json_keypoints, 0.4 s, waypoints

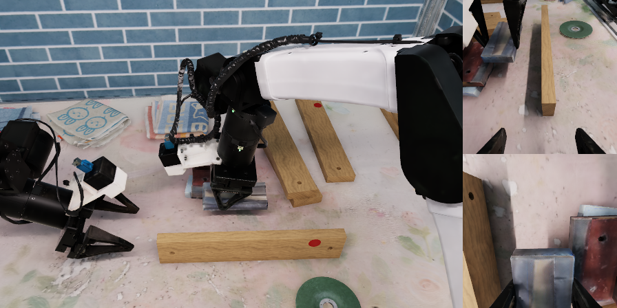R 328 -10 76, 4 19 -98, 100 1 4, 51. L 254 138 77, 5 -87 -49, -100 -3 -5, 66. Camera -124 1 561, 75 -4 -66, -3 -100 3
{"right": {"points": [324.1, -32.4, 193.5, 293.1, -10.6, 74.3, 363.8, -9.7, 77.1]}, "left": {"points": [248.4, 241.9, 136.6, 211.0, 136.5, 75.3, 297.0, 138.7, 79.6]}}

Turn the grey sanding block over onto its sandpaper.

{"right": {"points": [319.2, -35.0, 186.6, 303.8, -14.6, 68.4, 334.8, -13.8, 68.5]}, "left": {"points": [242.9, 242.4, 132.0, 203.3, 135.7, 74.6, 289.1, 138.0, 75.3]}}
